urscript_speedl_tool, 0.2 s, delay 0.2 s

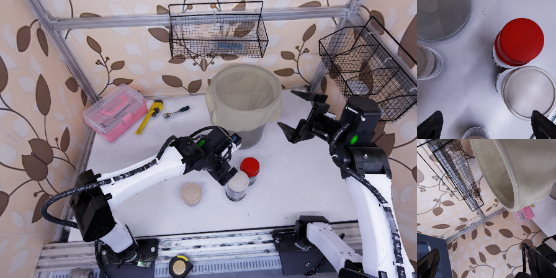R 223 490 431, -58 24 78, -25 86 -45, 93. L 33 700 359, 36 88 30, 64 0 -77, 93. Camera 871, -2 83 56, 100 2 0

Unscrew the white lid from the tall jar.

speedl(in_tool([0.001, 0.001, -0.001, 0.03, -0.02, -0.01]), a=5) # right
rq_move(0) # right
speedl(in_tool([0.022, 0.037, 0.009, -0.01, 0.03, 0.08]), a=5) # left
rq_move(0) # left
